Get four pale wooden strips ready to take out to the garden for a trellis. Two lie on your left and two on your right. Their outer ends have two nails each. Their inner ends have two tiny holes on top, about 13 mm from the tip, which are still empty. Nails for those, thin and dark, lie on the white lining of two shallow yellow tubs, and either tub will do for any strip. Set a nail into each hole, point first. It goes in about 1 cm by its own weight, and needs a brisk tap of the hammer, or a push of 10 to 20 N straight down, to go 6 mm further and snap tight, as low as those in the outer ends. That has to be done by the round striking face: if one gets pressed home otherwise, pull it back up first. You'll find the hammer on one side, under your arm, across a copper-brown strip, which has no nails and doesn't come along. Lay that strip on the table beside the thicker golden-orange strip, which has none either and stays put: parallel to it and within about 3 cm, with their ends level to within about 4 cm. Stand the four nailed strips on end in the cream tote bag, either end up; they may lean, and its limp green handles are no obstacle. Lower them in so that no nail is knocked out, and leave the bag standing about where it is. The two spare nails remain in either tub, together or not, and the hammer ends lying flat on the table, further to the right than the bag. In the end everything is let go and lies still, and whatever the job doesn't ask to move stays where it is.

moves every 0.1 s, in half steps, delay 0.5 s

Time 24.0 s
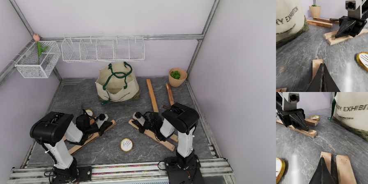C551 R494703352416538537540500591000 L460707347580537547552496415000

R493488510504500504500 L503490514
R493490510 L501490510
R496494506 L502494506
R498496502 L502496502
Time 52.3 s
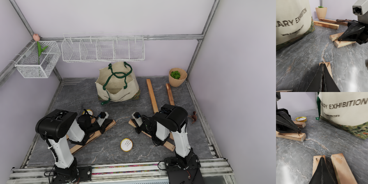C551 R494705356428536559563498578000 L459707353575536556560498420000

L500504500
hold
hold
hold
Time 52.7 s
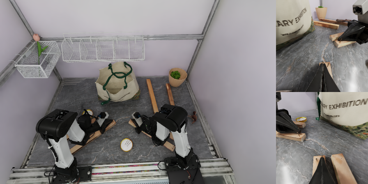C551 R494705356428536559563498578000 L459708353575536556560498420000

hold
R500500500500500500514 L500500500500500500514
R500500500500500500508 L500500500500500500508
L500500500500500500505
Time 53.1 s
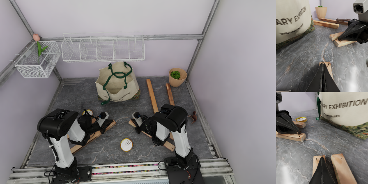C551 R494705356428536559563498578000 L459708353575536556560498420000

hold
hold
hold
hold
hold
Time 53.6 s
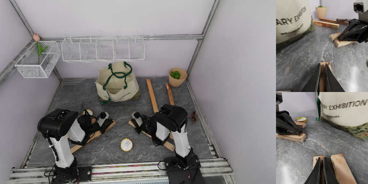C551 R494705356428535559563498578009 L459708353575536556560498420009

hold
R506498494 L494498496
R511496489 L488494493
R513474483496502498505 L483474491
R516452479492506499505 L479454488498502504500
R508446476482516501500 L466452496493508518506
R504470468468524498500 L458470499484512531506
R509514463453530489500 L450504502471516542500
R514532467445536484500 L449534490460518549500
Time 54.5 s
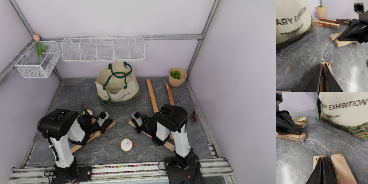C551 R495705356428536559563498578008 L459708353575536556561498420007

R520532471445540484500 L448550476454520551500
R522528469447542486500 L444546472456520551500
R522528467449542486500 L440540474460518551500
R524526466449542486500 L438540476460518553500
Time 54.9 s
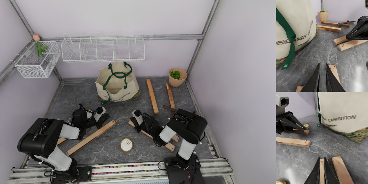C551 R494694352429536561567505574011 L453696358572538558560507420012

R524520466451542487500 L438542474460518553500
R524514466451542489500 L438538476460516553500
R525512464453542489500 L434534475462516553500
R525512462453542489500 L431532477464516552500
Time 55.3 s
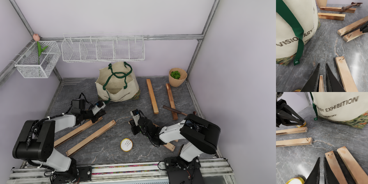C551 R493695348440552560577519561011 L445696363564560548552511416012

R525512460453542489500 L429530479464516552500
R525516460453540489500 L429528479464516552500
R527522458453540487500 L429526481464514552500
R525526454451538487500 L429526481464514552500
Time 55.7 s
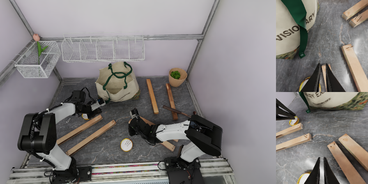C551 R492697343452568555587528541011 L437699366549579535543513411012

R524522450451536487500 L440522476467514546500
R522520449451536489500 L450520470469512538500
R520518447451536489500 L456516469472510532500
R520518445449536488500 L462512473474510530500
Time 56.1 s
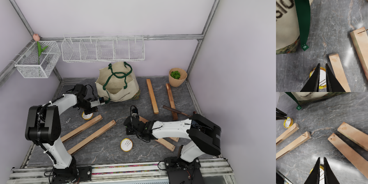C551 R492696339462579548592534518011 L428701370530592524534513407012

R520518445449534486500 L465510478476510528500
R520516445449534488500 L465512478476510528500
R520516445449536488500 L466512476476510526500
R522516447449536488500 L465512478476510526500
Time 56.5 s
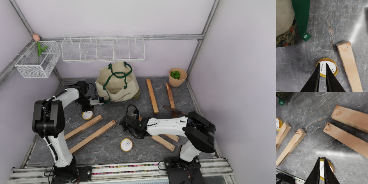C551 R492698334471589535594533493011 L419704373511598515527511404012

R520514447449536486500 L470516476476508524500
R520514449451536487500 L474518474479508521500
R518514449451534489500 L478522472479508519500
R517512451453532489500 L480520473479506515500
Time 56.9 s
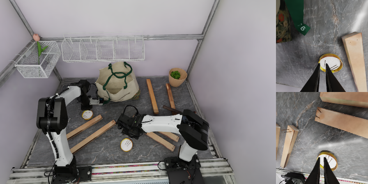C551 R491700328477596518592528471011 L414705374498600509522509403012

R519508457461526489500 L486514475481506513500
R518508465471518490500 L490506473483504509500
R518510471477514490500 L494500472486504505500
R518514475481510491500 L496498472486504503500
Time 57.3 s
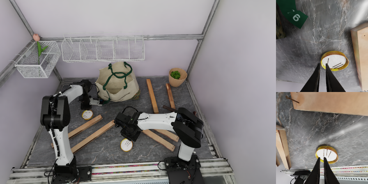C551 R490703322480598500585518451011 L410707376488599505519507402012

R520518477483510489500 L496498472486502503500
R519518479485508491500 L496498472486502503500
R519514481487506491500 L498498474488502501500
R521512483489504489500 L500500478490502501500
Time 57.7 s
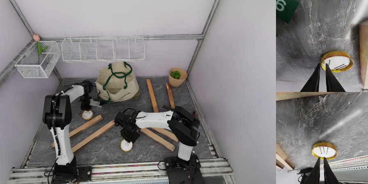C551 R490704317479597487579509439011 L408710376483599503517506402012

R525510484491502489500 L501500484494500500500
R525510486493502489500 L501502490
R525506486493502489500 L500502496
R525506486493502489500
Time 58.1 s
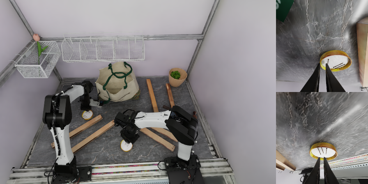C551 R489706316479596483576505435011 L408709375483599501516504401012

R527506486495500490500
R523506490495500492500
R517504493496500494500
R506500496
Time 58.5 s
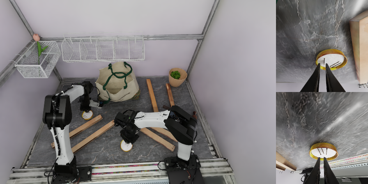C551 R489707316479596482575504434011 L408709373483598497516500401012

hold
hold
hold
hold
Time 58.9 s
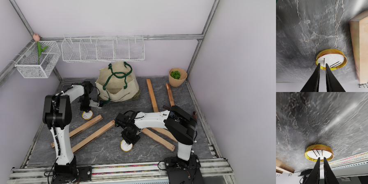C551 R492707314483596480575500434011 L408709373483598497516500401012

hold
hold
hold
hold
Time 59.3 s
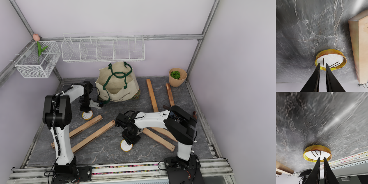C551 R493707314484596479575498434011 L408710372483598497516500401012

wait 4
R498504504502494500500 L500502496
R498510506502490500500 L499506492
R498510506502488500500 L499506492
R498514506500490500500 L498504500
R496516506500492502500 L500502506
R496512506 L502500506
R494510504 L502498506
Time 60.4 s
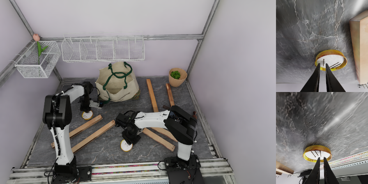C551 R493707314484596479575498434011 L408710372483598497516500401012

R496508500 L500498506
R498508500 L500498506
R500508500 L500498506
R500508500 L500498506
